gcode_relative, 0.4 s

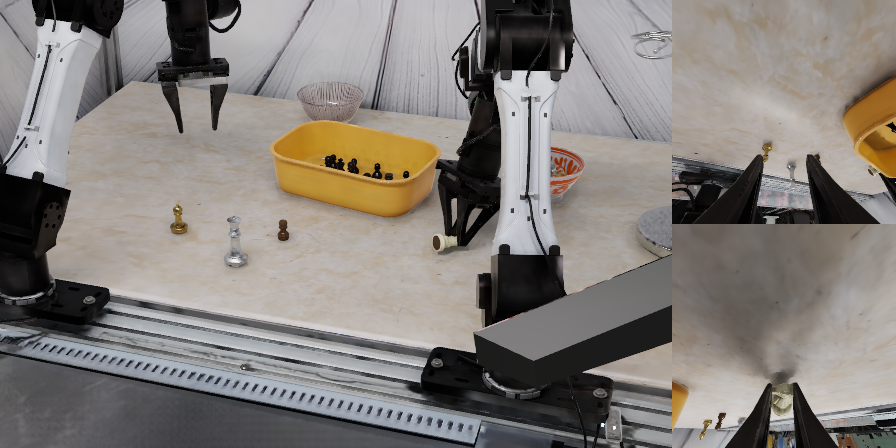R 324 -172 23, -23 19 -95, -66 -75 2, 23. L 382 240 111, -15 -9 -98, 50 -87 0, 43. Camera -965 -406 731, 84 27 -47, 30 -95 0

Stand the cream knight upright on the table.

T1 G91 G1 X-3.7 Y-8.6 Z19.8 A-12.8 B-16.5 C3.1 S0.0
T2 G91 G1 X0.0 Y0.0 Z0.0 A0.0 B0.0 C0.0 S43.9
